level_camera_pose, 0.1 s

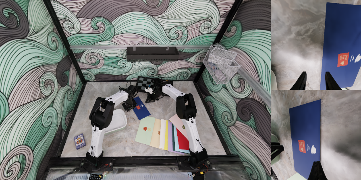R 97 846 606, -59 81 -4, 74 56 37, 0. L -34 850 538, 13 98 12, 87 -17 46, 35. Camera 890, 0 75 66, 100 0 0
R524712401441581496574556537000 L491712385513598512587483546035

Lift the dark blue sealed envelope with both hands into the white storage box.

R524717401441581497574556537000 L494715387523597511586475545034
